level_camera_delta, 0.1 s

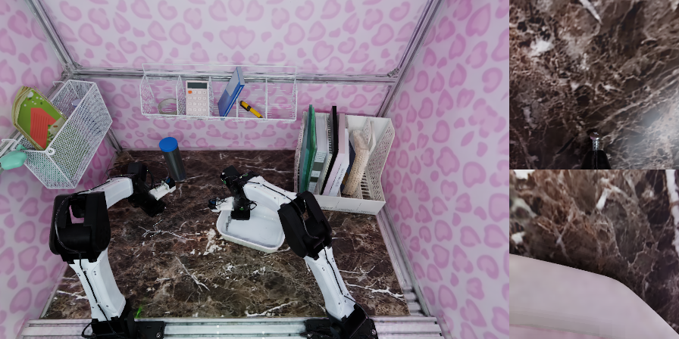R -52 858 490, -14 98 11, 2 -11 99, 18. L -354 861 512, 18 96 21, 77 -1 -64, 3. Camera 876, 1 77 64, 100 -1 0

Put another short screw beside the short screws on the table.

R500501499500500501482 L500500500500500500517
